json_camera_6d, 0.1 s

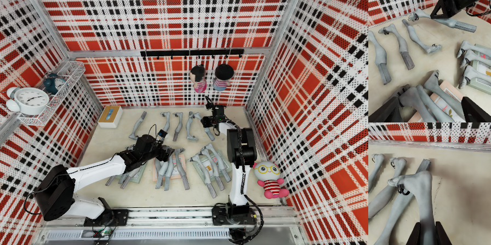R 129 -11 1036, -42 -8 90, 90 -11 41, 21. L -92 131 839, 55 -12 82, 77 45 -45, 79. Camera 876, -2 -64 -77
{"right": {"position": [0.129, -0.011, 1.036], "rotation": [-0.068, -0.991, -0.114, 0.905, -0.109, 0.412], "gripper": 0.021}, "left": {"position": [-0.092, 0.131, 0.839], "rotation": [0.320, -0.884, -0.340, 0.768, 0.453, -0.453], "gripper": 0.079}}

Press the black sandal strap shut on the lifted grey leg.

{"right": {"position": [0.098, 0.038, 0.961], "rotation": [-0.176, -0.981, -0.076, 0.675, -0.177, 0.716], "gripper": 0.002}, "left": {"position": [-0.071, 0.088, 0.849], "rotation": [0.427, -0.609, -0.668, 0.520, 0.770, -0.370], "gripper": 0.080}}
